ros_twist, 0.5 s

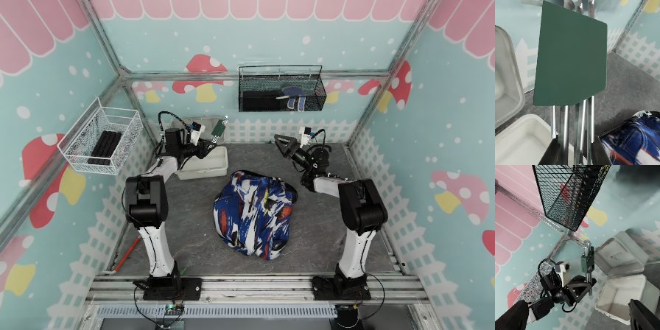R 497 -88 280, 59 78 22, 52 -16 -84, 84. L 544 196 202, 56 -78 -28, -72 -62 31, 25. Camera -111 43 881, 62 -1 -78, 0 -100 1

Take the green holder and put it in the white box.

right_twist: {linear: {x: -0.001, y: 0.001, z: 0.001}, angular: {x: 0.00, y: 0.00, z: 0.00}}
right_gripper: {position: 0.084}
left_twist: {linear: {x: 0.029, y: 0.068, z: -0.044}, angular: {x: 0.64, y: -0.23, z: -0.18}}
left_gripper: {position: 0.000}
